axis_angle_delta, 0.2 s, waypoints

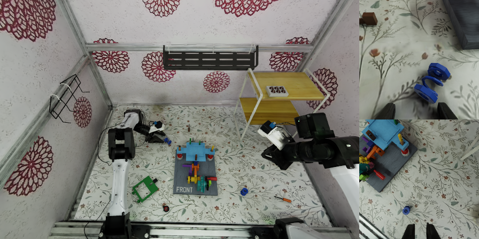R 227 -229 285, 41 32 -86, 62 -78 0, 15. L 476 194 13, -10 -83 -54, -99 12 1, 44. Camera -74 76 833, 65 2 -76, 2 -100 -1

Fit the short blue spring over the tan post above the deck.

right position: 0.0 0.0 0.0; gripper: 1.5
left position: -2.1 -0.4 0.9; rotation: -0.21 0.40 -0.89 6.5; gripper: 4.4
